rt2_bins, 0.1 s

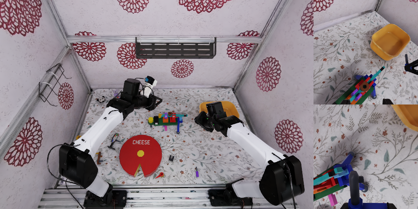R 349 -181 160, 57 23 -79, -37 -78 -50, 35. L 391 51 295, 51 -72 -48, -68 -67 28, 32. Camera -129 61 885, 64 -1 -77, -1 -100 0

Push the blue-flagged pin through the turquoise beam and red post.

0 134 146 139 150 124 125 184 128 128 128 128 128 128 159
